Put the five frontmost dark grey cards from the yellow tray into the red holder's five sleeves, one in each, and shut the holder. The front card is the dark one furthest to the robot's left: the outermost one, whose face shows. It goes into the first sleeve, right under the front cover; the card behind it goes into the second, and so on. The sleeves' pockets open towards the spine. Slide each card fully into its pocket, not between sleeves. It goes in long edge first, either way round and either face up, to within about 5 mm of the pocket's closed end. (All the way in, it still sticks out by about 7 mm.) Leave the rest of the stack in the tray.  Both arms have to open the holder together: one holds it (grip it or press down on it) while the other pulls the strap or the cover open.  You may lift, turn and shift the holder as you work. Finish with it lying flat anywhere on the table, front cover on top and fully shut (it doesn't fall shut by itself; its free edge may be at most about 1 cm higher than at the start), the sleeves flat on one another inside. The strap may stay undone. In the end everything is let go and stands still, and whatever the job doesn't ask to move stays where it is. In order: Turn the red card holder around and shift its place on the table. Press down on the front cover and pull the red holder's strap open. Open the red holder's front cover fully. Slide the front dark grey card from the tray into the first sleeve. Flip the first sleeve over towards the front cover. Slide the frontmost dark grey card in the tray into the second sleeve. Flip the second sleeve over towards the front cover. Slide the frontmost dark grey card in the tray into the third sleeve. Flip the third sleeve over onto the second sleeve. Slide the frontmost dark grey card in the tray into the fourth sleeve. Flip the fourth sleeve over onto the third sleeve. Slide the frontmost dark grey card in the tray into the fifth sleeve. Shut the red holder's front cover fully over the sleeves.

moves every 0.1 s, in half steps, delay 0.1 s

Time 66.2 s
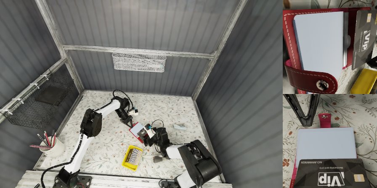C546 R510701344438551560570500571085 L488700357553571454547430446000

R491498496502498505500
R490494498502498505500
R492492499
R496496499
hold
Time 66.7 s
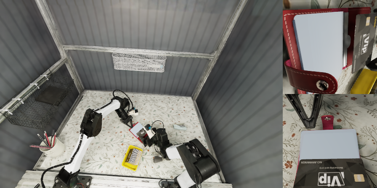C546 R508701343437549561570501572085 L488700357553571454547430446000

hold
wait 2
L503510499
L503520499
L503524499
L501524503
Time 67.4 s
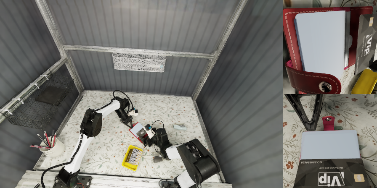C546 R508701343436548560569501572085 L488701356553571454547430446000

L502524505
L500524504
L501522503
L500524500
L500524500
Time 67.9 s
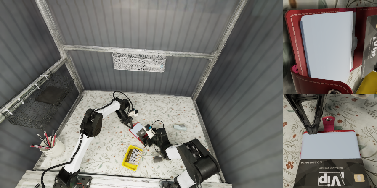C546 R508701343436548560569501572085 L488703357553571455547430446000

L498528499
L498530499
L498526499
L500522500
L500520500
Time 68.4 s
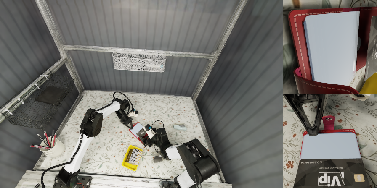C546 R508701343437549560569502572085 L488704357553571455547430445000

L498520499
L498520499
L498520499
L498520499
L498518499
L497518501
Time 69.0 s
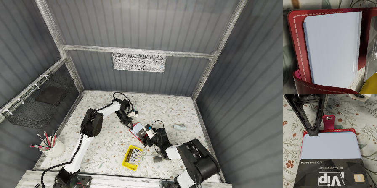C546 R508701343437549560569502572085 L488705356554570454546429446000

L497518503
L495516502502502505500
L494516504503502508500
L493516502503502508500
L493516502504502506500
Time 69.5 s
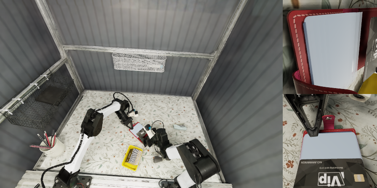C546 R508701343437549560569502572085 L488705356555569453546428448000

L495514502502502505500
L495514502502502505500
L495514502502502505500
L495514502504502506500
L495514502505502504500
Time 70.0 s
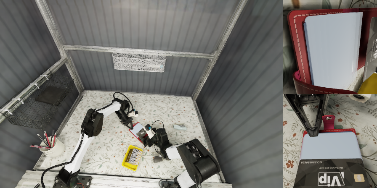C546 R508702343437549560569502572085 L488705356555569453546428448000

L495514502505502504500
L495514502505502504500
L495514502505502504500
L495514502505502504500
L495514502505502504500
R499504502 L495514502504502506500
R499510502501498498500 L495514502505502504500
R497514501 L495514502505502504500
R497518503 L495514502505502504500
R497516503 L495514502505502504500
R496512505504498500500 L495514502505502504500
R496506505504498500500 L495514502505502504500
R495498507506498500500 L495514502505502504500
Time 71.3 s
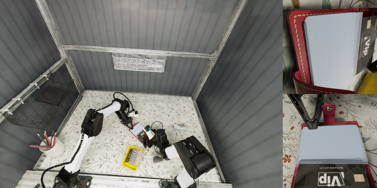C546 R509705343437551559569502572085 L488705356555569453546428448000

R495496507506498500500 L495514502505502504500
R496496505 L495514502505502504500
R496498505 L495514502505502504500
R496498505 L495514502505502504500
R497500503 L495514502505502504500
